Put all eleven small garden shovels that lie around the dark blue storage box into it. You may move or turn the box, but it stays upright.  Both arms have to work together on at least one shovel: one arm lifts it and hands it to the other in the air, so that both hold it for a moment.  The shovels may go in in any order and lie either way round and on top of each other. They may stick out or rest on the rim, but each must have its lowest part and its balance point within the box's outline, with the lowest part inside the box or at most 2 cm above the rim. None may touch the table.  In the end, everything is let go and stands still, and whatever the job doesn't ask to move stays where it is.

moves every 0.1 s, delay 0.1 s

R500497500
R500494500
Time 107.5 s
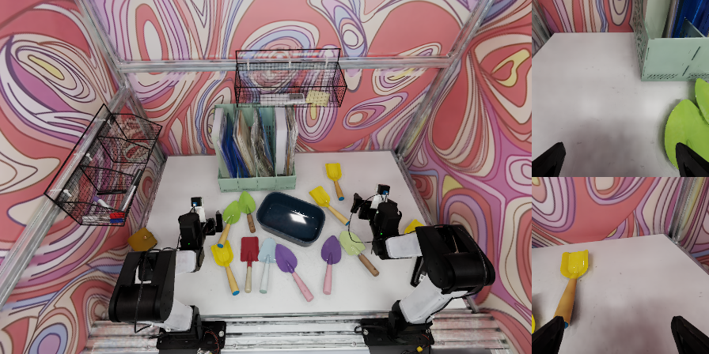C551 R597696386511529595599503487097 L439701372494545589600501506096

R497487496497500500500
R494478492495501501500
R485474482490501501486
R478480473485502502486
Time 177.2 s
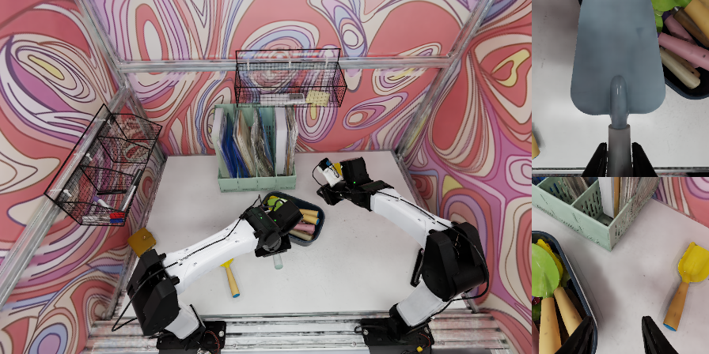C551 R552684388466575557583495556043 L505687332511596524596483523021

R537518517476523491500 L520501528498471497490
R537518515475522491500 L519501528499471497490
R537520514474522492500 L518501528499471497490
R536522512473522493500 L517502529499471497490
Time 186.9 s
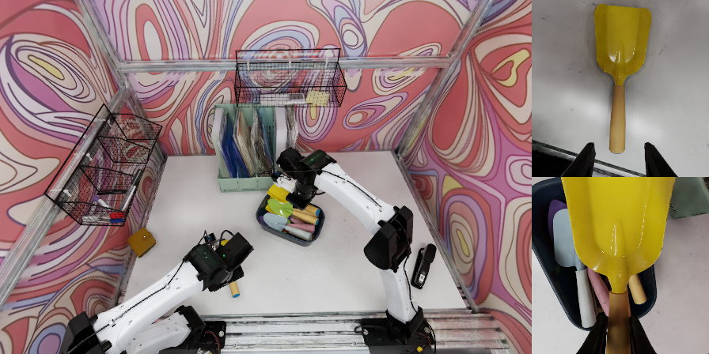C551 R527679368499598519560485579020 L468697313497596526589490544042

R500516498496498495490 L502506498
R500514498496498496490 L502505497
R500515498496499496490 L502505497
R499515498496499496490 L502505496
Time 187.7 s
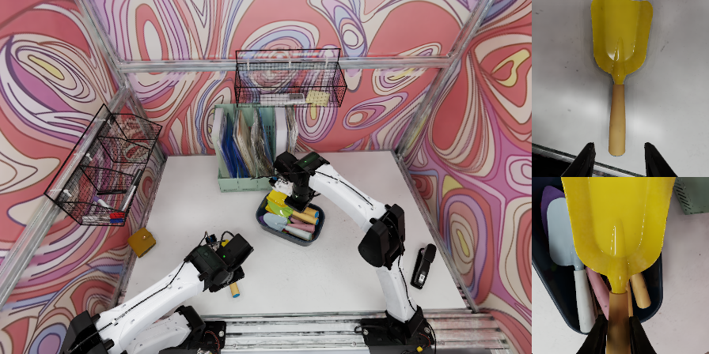C551 R527684367504599515557485581020 L468699313498597525589490544042

hold
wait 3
R499506501498500504490 L501503499
R497512501496501508490 L503506498499500501500
R496525501493502514490 L505514496499501503500
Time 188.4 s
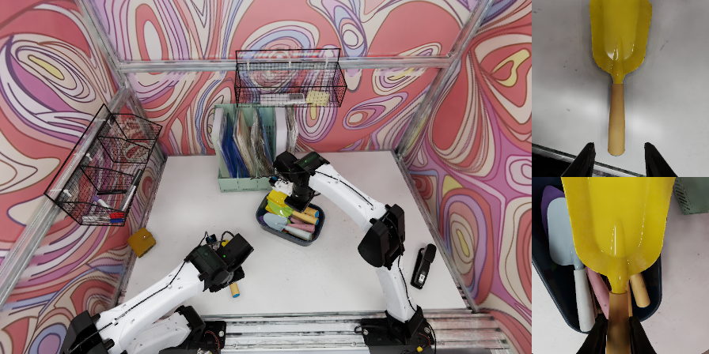C551 R527684367503599515557486581020 L468699313499597525590490543042

R494533502491502520490 L507520494498501504500
R494528504493503522490 L506529496499501504500
R490517506497502523490 L504535501500500503500
R486502507501501520490 L503534505502499502500
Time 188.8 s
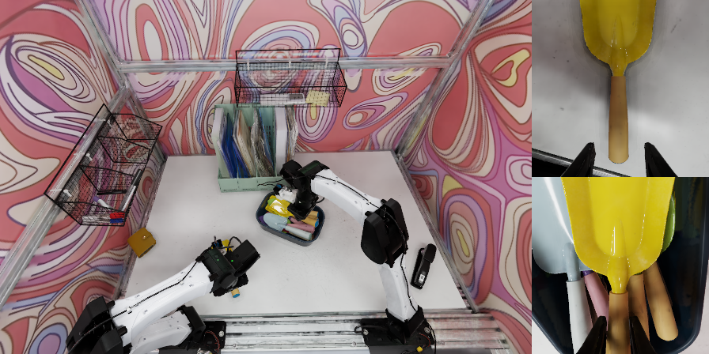C551 R528699366494600502560502580020 L470707310495598520591496540042

R489500505502500513490 L504529508503499501500
R492497504502500509514 L505518510505499500500
R495496502502500507511 L505512510505499499500
R497495501501500506508 L503505509504499499466
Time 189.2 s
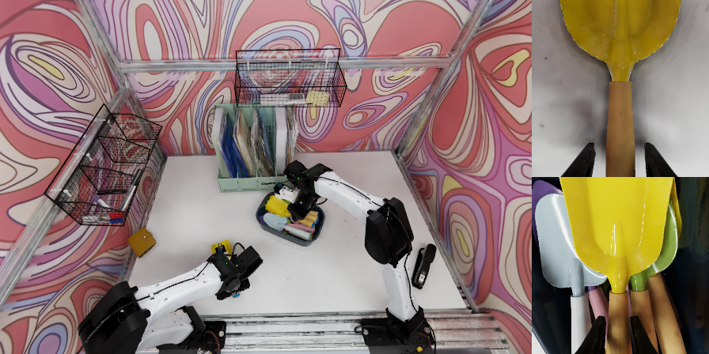C551 R525701367484599502560508579026 L470716310493598519592499540042

R499495500501500504500 L501502507503499500466
R501487501501501504500 L498500506503499501482
R501480501501501504500 L498500505502500501486
R506466501502503504500 L497493504502500501486
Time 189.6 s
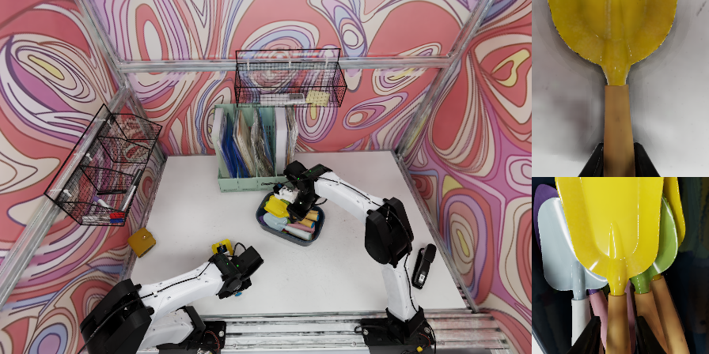C551 R525702367483599502560509580030 L471717312494598520592497540023

R511453501502506504500 L496487503502499502486
R513453500502507504500 L496484502
R523459495502511503505 L498470503
R531469489502515503505 L497459504
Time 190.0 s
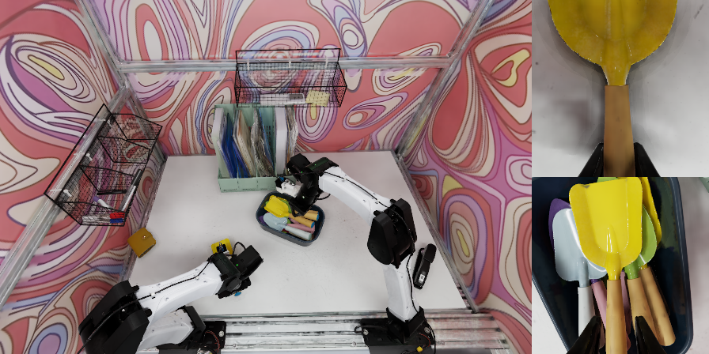C551 R527693368482598505562508578031 L471715311494598520592497540023

R535477487502517502500 L497454504
R541485487502519502505 L496453502501498501490
R541489491504520502505 L495455500499496502490
R543493491505520502500 L495456500499495502490
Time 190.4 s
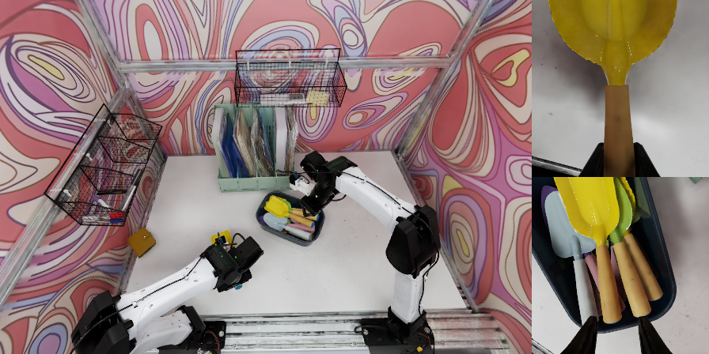C551 R538687364483598508572507569038 L473702314497597523591494540023

R543493493506520502506 L501456503498492500490
R542492494507519503506 L505457505498490499490
R542493495507519503500 L508459507497488498490
R542494494506519502505 L514469511497487497490
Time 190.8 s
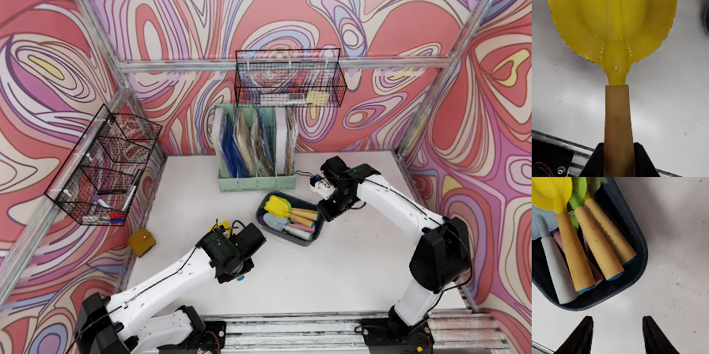C551 R552687360486598513584505555044 L476689316498597523589491545023

R543495493506519502505 L519477514497486497490
R542495492506518502500 L522484516497486496490
R543496491506519501500 L527489520498486495490
R543495491506519501500 L531492522500486494490
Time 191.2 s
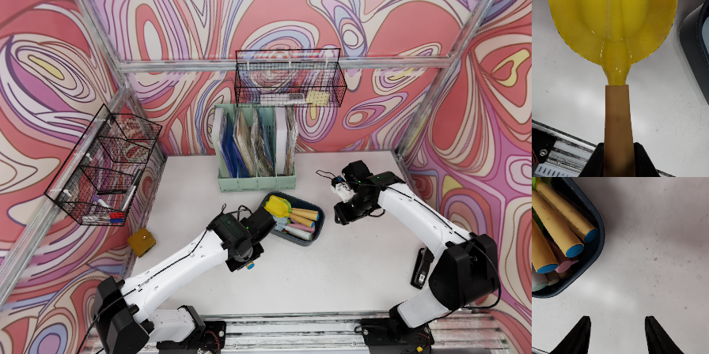C551 R566686357488598518592504539049 L483682322499598520583490554023

R542497491506518501500 L533494524500486494490
R542498491505518501500 L536495527501487493490
R541498491505518500500 L538494529502486492490
R540498491505518500500 L539493529503487492490
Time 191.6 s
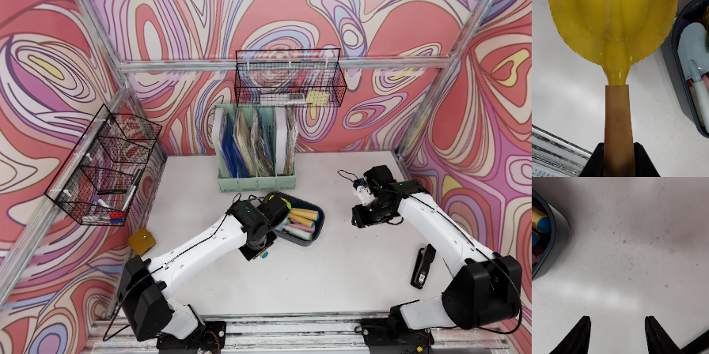C551 R580685353493597523597502522049 L492682330500598519576488564023

R531498493505515500500 L539494529503487492490
R523499494505513500500 L540494529503487492490
R516499497505511500500 L539495528503487492490
R510500498504508501500 L540495528503487492490
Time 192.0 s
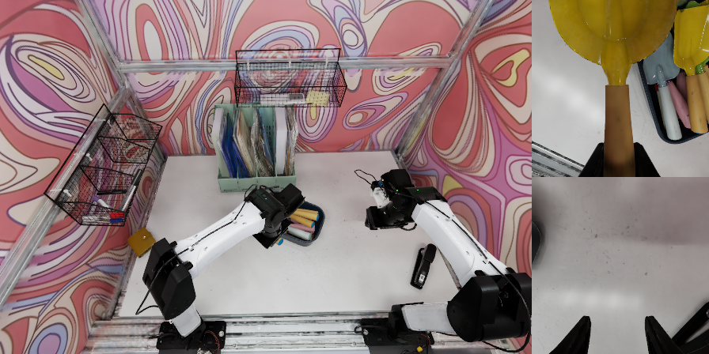C551 R589685351497597526600500509049 L504682339504598521567482572023

R507499500503506501500 L540495527503487492490
R504499501503504501500 L540495527503488493490
R503499501503503501500 L527495518502491495490
R503499501503503501500 L523496515502491495490
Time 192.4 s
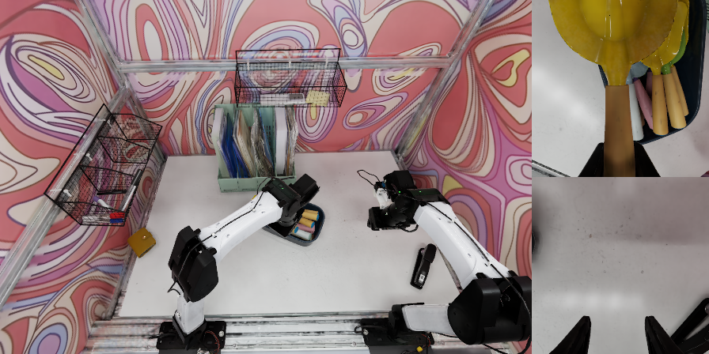C551 R591685351498596526600500506049 L516682348508597524558476578023

R503499501503503501500 L520496512501491496490
R502499500503503501500 L522495514502492496490
L520498512501493497490
L514499509501494499490
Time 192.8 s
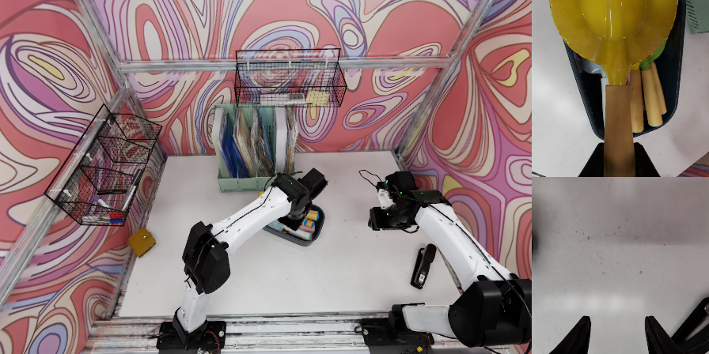C551 R591685351498596528600501503049 L522682353511596527551471581023

L511499507500494499490
L507498504500496500490
L506498503501496500490
L506498503501496500490
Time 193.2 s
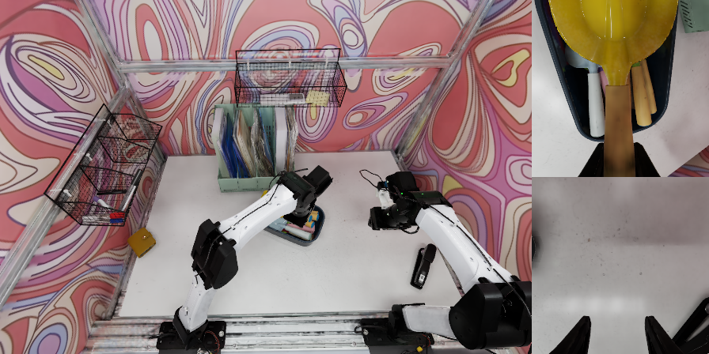C551 R591685351498596530600501502049 L526682356512595528547470583023

L507498504501495500490
L508499505501495500490
L506500505501495500490
L503500503501496501490
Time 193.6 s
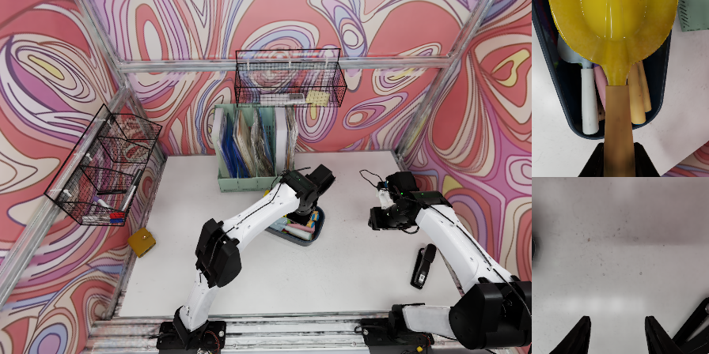C551 R591685351498596529600501502049 L528682357513595529544469584023

L501499501501497501490
L500498501
L500498500
L500498501
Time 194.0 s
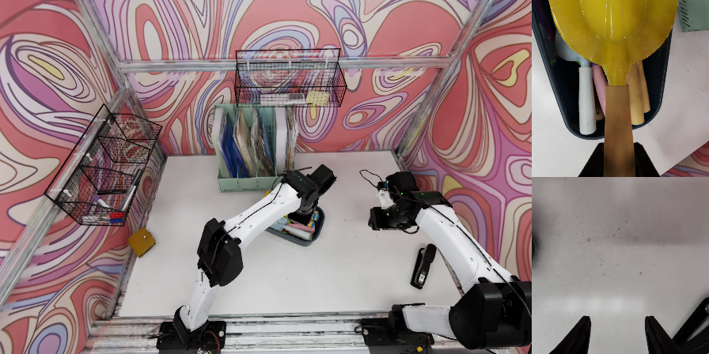C551 R591685351498596529600501502049 L529682358512595528543469585023

L500498501
L500498501
hold
hold
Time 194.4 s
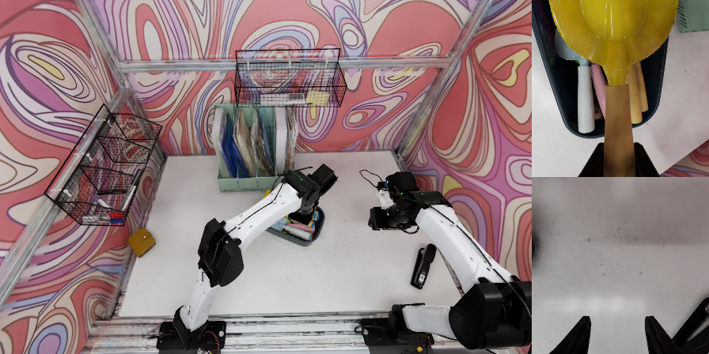C551 R591685351498596529600501502049 L529681358512595530542468585023

hold
hold
hold
hold
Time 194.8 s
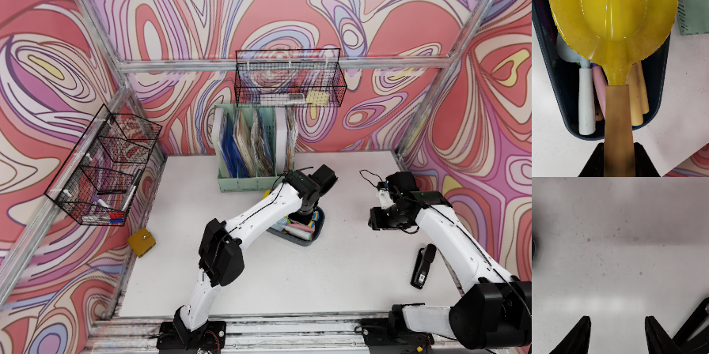C551 R591685351498596529600501502049 L529682358511595530542469585023

L499505499499503502490
L497510497497505504490
L495523496494509508490
L494533495491513511490
L495536495491513510490
L496533496492512509490
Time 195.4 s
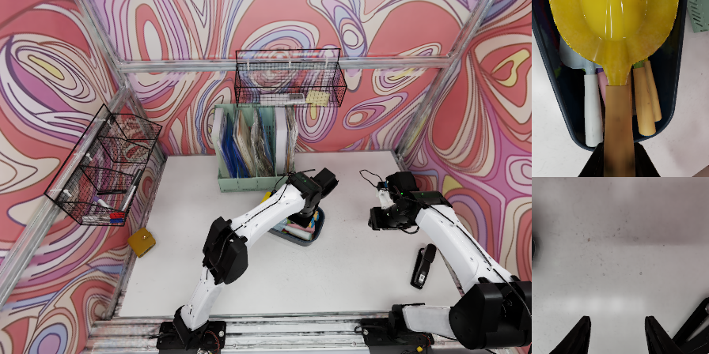C551 R591685351498596529600501502049 L528688357505597525550476583023

L498522496494509504490
L498515496496506502490
L498510496496504501514
L499509496497503500511
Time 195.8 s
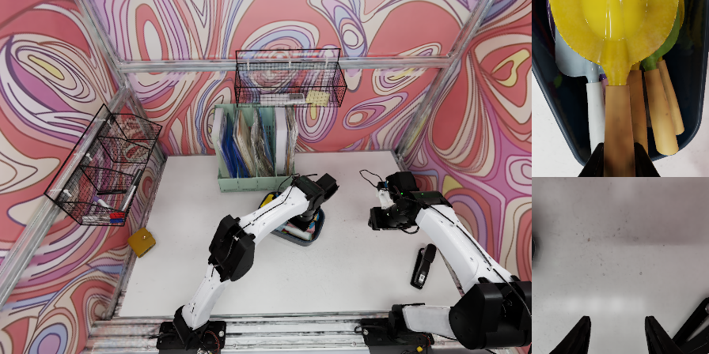C551 R591685351498596529600501502049 L528694357501598520557483580024

L499508497497502500509
L499508497497502500500
L498502496497502500500
L497496496497502500500
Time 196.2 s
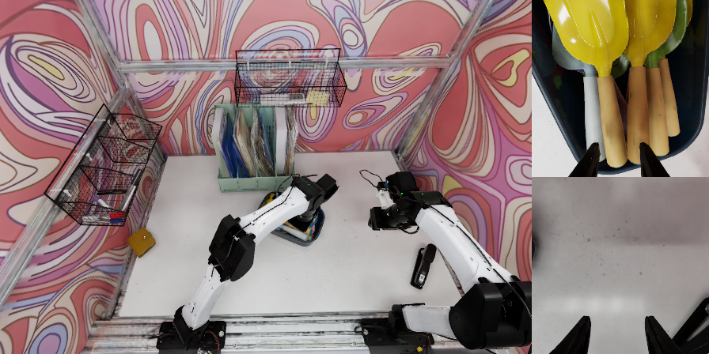C551 R591685351498596529600501502049 L528695357501598520558483580034

L491482493497504500500
L486468492498506500500
L472468490497511502500
L460468491498514503500
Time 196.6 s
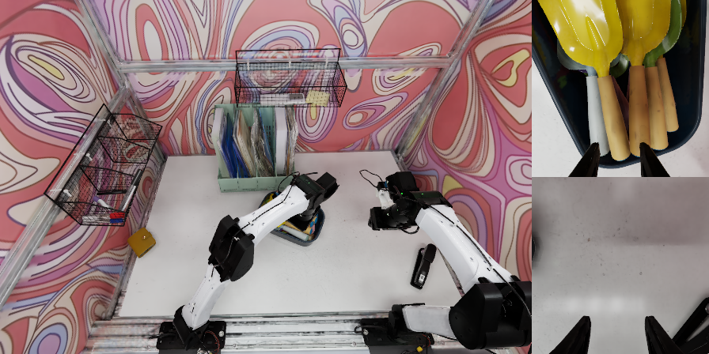C551 R591685351498596529600501502049 L527692356500598520561484578034

L463473492499512502500
L460481492499513502507
L459491492499515502507
L459497493499515503505
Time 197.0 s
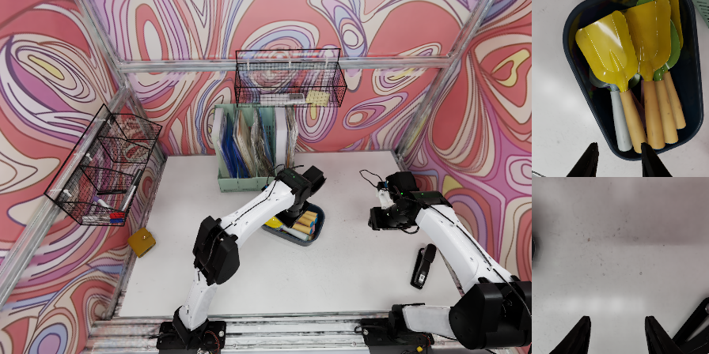C551 R591685351498596529600501502049 L515685354498598518569488571038

L458494497501515501505
L460491500502516500505
L463491498503516500500
L462492499503516500505
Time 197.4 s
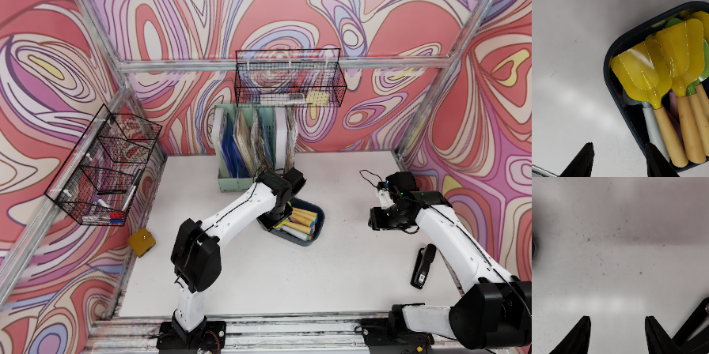C551 R591685351498596529600501502049 L501686352496599516578493563044

L460494498503517500505
L462495498503516501500
L466494499503516500500
L473494499504515500500
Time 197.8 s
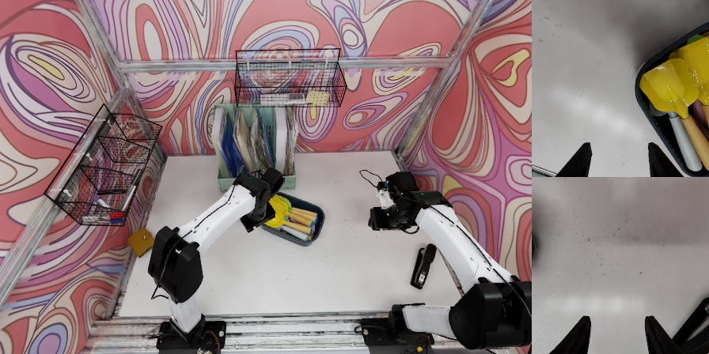C551 R591685351498596529600501502049 L488685351495598517585495553049

L477496499503513500500
L481496499503511499500
L484496500503509499500
L487497499503508499500
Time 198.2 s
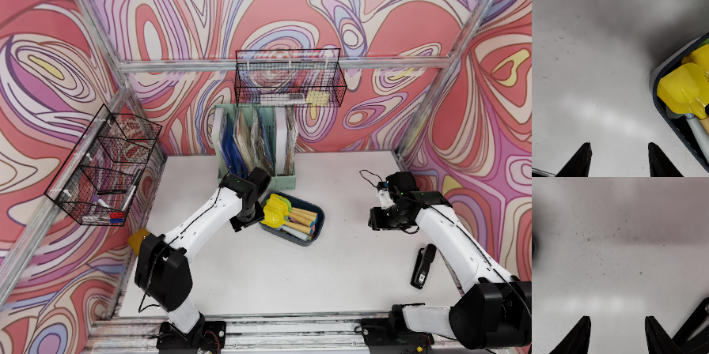C551 R591685351498596529600501502049 L480684351495598519590496543049

L492497499502506498500
L493497499502506498500
L492497499503506498500
L491497498503506498500
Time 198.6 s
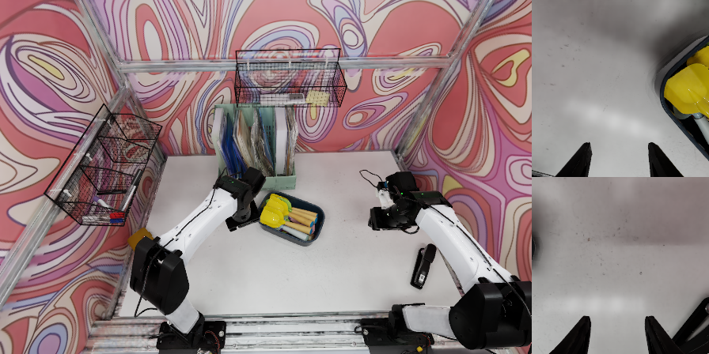C551 R591685351498596529600501502049 L477685351495598520592497539049

L490496498503506498500
L493496499503505498500
L496497499502504498500
L499498499502503498500
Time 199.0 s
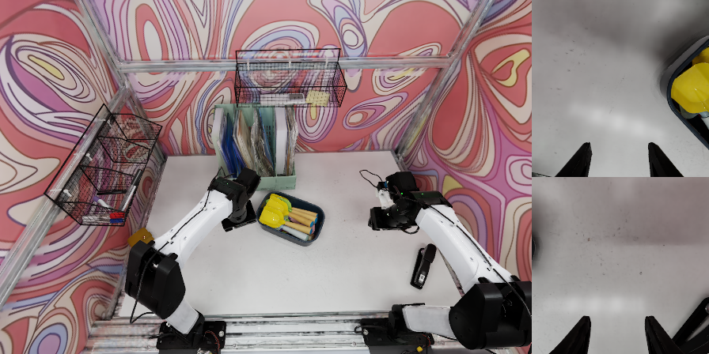C551 R591685351498596529600501502049 L475684350495598521594497535049

L499498499502502497500
L499498499502501497500
L499498499502501497500
L500497499502501497500
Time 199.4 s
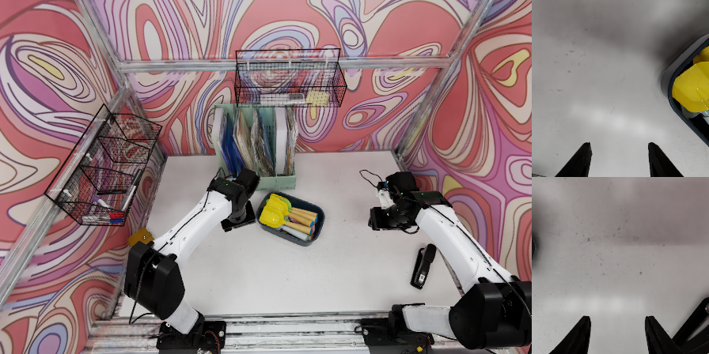C551 R591685351498596529600501502049 L474684350496598521594497534049

L502497500
L502499500
hold
hold
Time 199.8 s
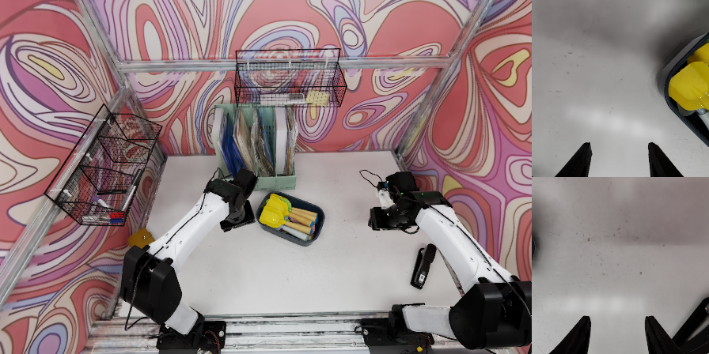C551 R591685351498596529600501502049 L475683350498597523594494533049

hold
hold
hold
hold
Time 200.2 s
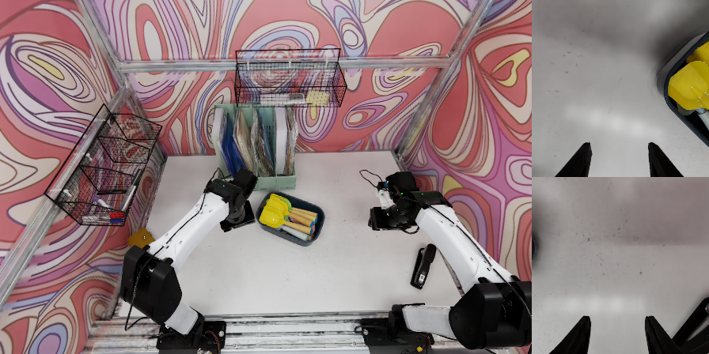C551 R591685351498596529600501502049 L475683350498597523594494533049

hold
hold
hold
hold
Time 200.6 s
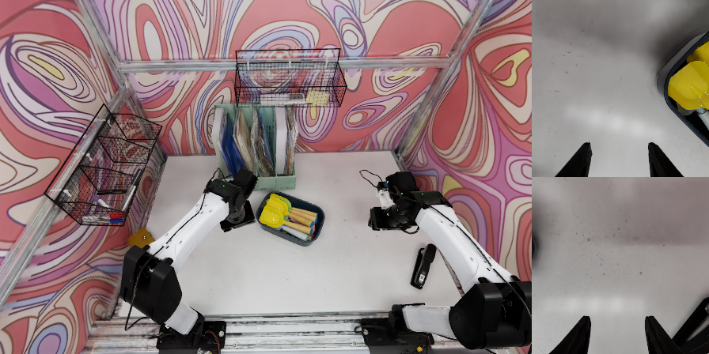C551 R591685351498596529600501502049 L475683350498597523594494533049

hold
hold
hold
hold
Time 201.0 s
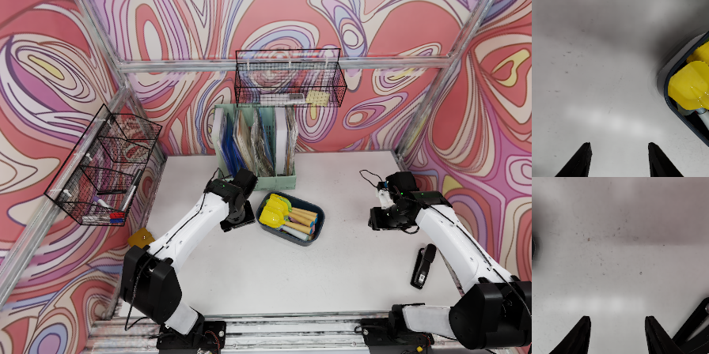C551 R591685351498596529600501502049 L475683350498597523594494533049

hold
hold
hold
hold
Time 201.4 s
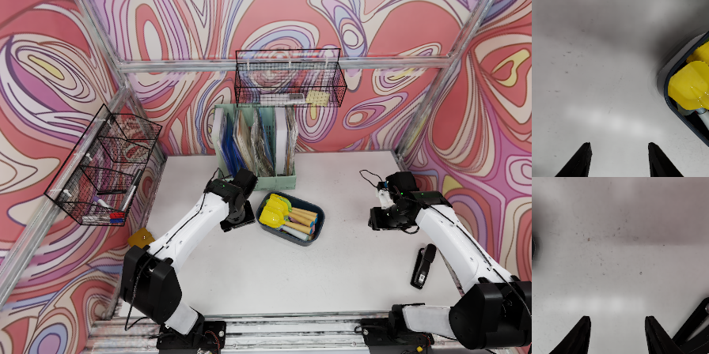C551 R591685351498596529600501502049 L475683350498597523594494533049

done
